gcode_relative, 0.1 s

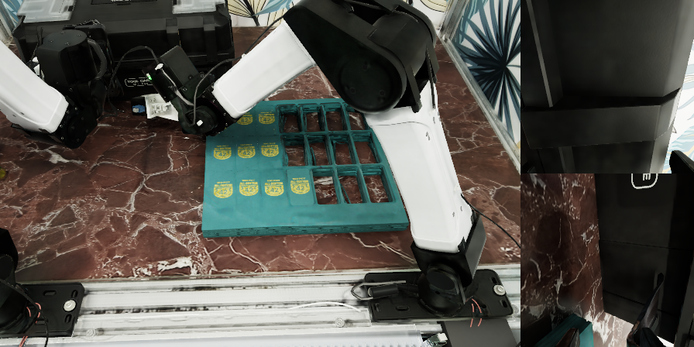R 394 56 60, 84 10 -53, 53 2 85, 43. L 445 235 140, 99 12 -12, 12 0 99, 90. Camera -201 -38 563, 62 -3 -78, -4 -100 1

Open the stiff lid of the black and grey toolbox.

T1 G91 G1 X0.0 Y0.0 Z0.0 A0.0 B0.0 C0.0 S42.0
T2 G91 G1 X0.1 Y0.5 Z4.2 A0.0 B0.0 C0.0 S91.2
